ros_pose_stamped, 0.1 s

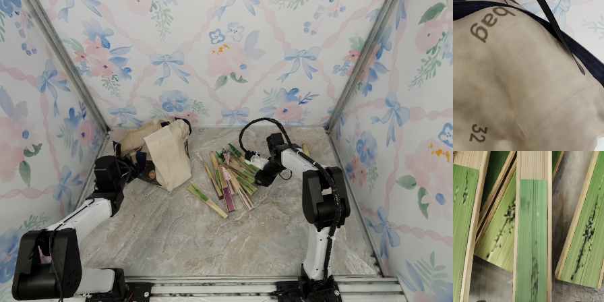R 417 -191 43, 19 29 -94, 83 -56 -1, 55. L 427 330 179, 94 10 -33, 24 47 85, 7. Camera -120 -40 889, 63 0 -78, -1 -100 0
right_pose: {position: {x: 0.4170, y: -0.1908, z: 0.0431}, orientation: {x: -0.870, y: -0.461, z: -0.153, w: 0.085}}
right_gripper: {position: 0.0546}
left_pose: {position: {x: 0.4265, y: 0.3304, z: 0.1788}, orientation: {x: 0.392, y: 0.714, z: 0.332, w: 0.476}}
left_gripper: {position: 0.0070}

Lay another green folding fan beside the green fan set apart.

right_pose: {position: {x: 0.4130, y: -0.1907, z: 0.0238}, orientation: {x: -0.873, y: -0.458, z: -0.145, w: 0.083}}
right_gripper: {position: 0.0547}
left_gripper: {position: 0.0000}
